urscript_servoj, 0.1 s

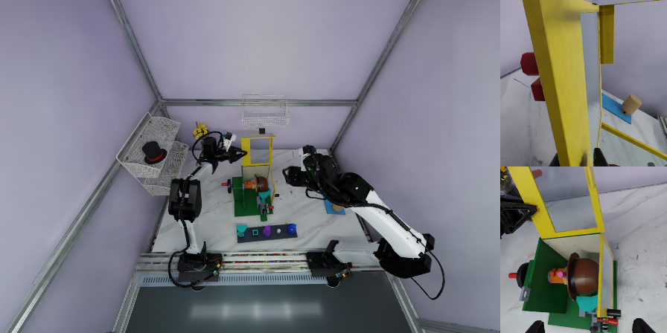R joints 47 71 91 -58 18 38, 262 -97 366, 73 33 -59, 15 -93 -33, 55. L joints -6 111 83 14 69 -11, 469 96 268, 24 -97 -9, -87 -25 43, 17. Camera -126 80 892, 62 -2 -78, -2 -100 1
servoj([0.8184, 1.2384, 1.5945, -1.0146, 0.3209, 0.6683]) # right
rq_move(107) # right
servoj([-0.1075, 1.9429, 1.4417, 0.2391, 1.2086, -0.1887]) # left
rq_move(209) # left

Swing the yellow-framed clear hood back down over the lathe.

rq_move(105) # right
servoj([-0.1149, 1.8488, 1.3285, 0.3890, 1.1773, -0.0963]) # left
rq_move(211) # left
